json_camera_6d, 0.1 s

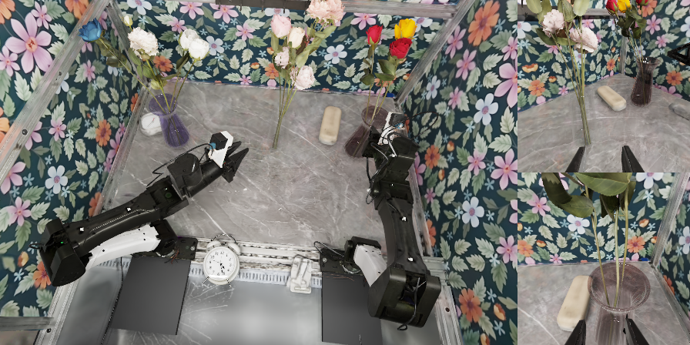R 362 -127 833, 12 -75 65, 99 13 -3, 30. L -51 -68 782, 72 -57 39, 69 65 -33, 29. Camera 946, 1 -46 -89
{"right": {"position": [0.362, -0.127, 0.833], "rotation": [0.057, -0.650, -0.758, 0.992, 0.125, -0.033], "gripper": 0.030}, "left": {"position": [-0.051, -0.068, 0.782], "rotation": [0.062, -0.505, -0.861, 0.689, 0.646, -0.329], "gripper": 0.029}}

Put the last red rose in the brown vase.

{"right": {"position": [0.360, -0.118, 0.811], "rotation": [0.051, -0.607, -0.793, 0.987, 0.153, -0.054], "gripper": 0.031}, "left": {"position": [-0.051, -0.068, 0.782], "rotation": [0.061, -0.504, -0.861, 0.689, 0.646, -0.330], "gripper": 0.030}}
